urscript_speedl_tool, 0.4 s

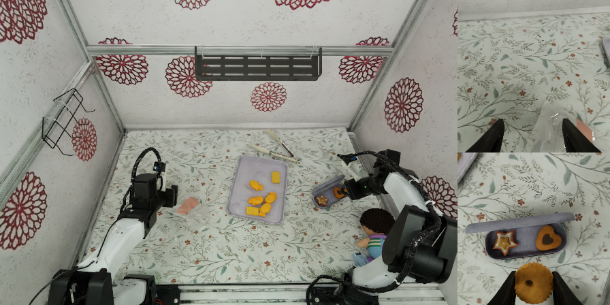R 442 769 479, -15 89 42, 94 -1 34, 38. L -217 752 473, 11 59 80, 99 -1 -13, 62. Camera 877, 0 76 65, 100 0 0

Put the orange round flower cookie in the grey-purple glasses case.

speedl(in_tool([-0.035, -0.002, 0.026, 0.05, -0.02, -0.01]), a=5) # right
rq_move(166) # right
speedl(in_tool([0.000, 0.000, 0.000, 0.00, 0.00, 0.00]), a=5) # left
rq_move(88) # left
